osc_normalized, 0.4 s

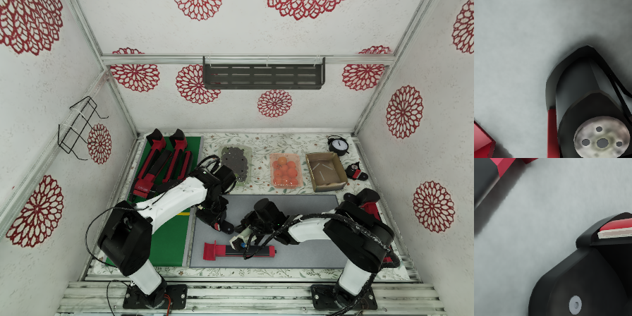R 221 38 33, 18 75 -63, 63 40 66, 3. L 232 120 99, 1 -3 -100, 82 -57 2, 29. Camera -133 32 892, 63 1 -77, 0 -100 -1

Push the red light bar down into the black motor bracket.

[-0.016, -0.102, 0.128, 0.013, -0.012, -0.003, 0.03, -0.044, 0.084, 0.153, -0.014, 0.005, 0.011, 0.04]
